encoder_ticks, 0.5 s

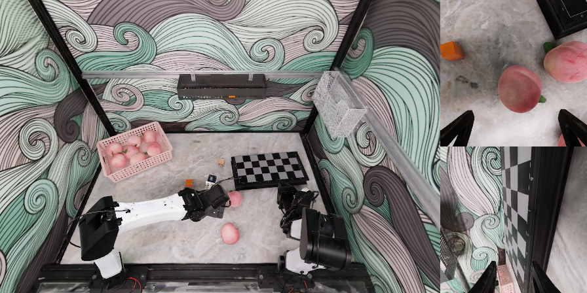R joints -16 86 10 56 -19 83, 338 -337 83, 94 9 -32, -32 -3 -95, 37. L joints -62 103 73 -39 -24 -43, 248 -23 102, 52 -11 -85, -25 -97 -3, 94. Camera -124 -68 902, 65 0 -76, 0 -100 0
1870,3025,2157,2683,1827,2995,37,1343,3216,2881,1602,1779,1562,94

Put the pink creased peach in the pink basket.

1870,3025,2157,2683,1827,2995,36,1332,3251,2886,1642,1737,1520,95
